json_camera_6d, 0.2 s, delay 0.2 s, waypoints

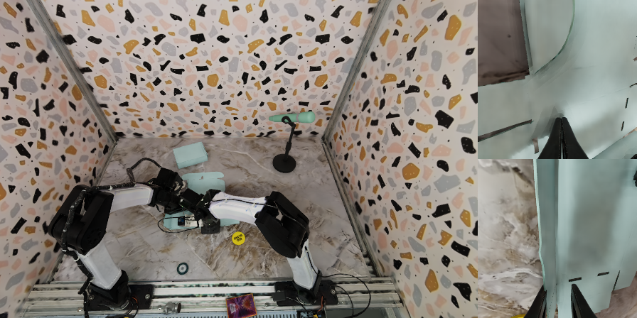R -105 253 859, -4 46 88, -8 -88 46, 23. L -215 208 933, 43 42 80, 89 -33 -31, 0. Camera 858, 1 -66 -75
{"right": {"position": [-0.105, 0.253, 0.859], "rotation": [-0.996, 0.048, -0.075, -0.077, -0.884, 0.461], "gripper": 0.023}, "left": {"position": [-0.215, 0.208, 0.933], "rotation": [-0.134, -0.842, 0.523, 0.892, -0.333, -0.307], "gripper": 0.000}}

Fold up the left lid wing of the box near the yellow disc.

{"right": {"position": [-0.102, 0.257, 0.870], "rotation": [-0.996, 0.068, -0.063, -0.091, -0.847, 0.523], "gripper": 0.011}, "left": {"position": [-0.220, 0.186, 0.912], "rotation": [-0.122, -0.831, 0.544, 0.895, -0.328, -0.302], "gripper": 0.000}}
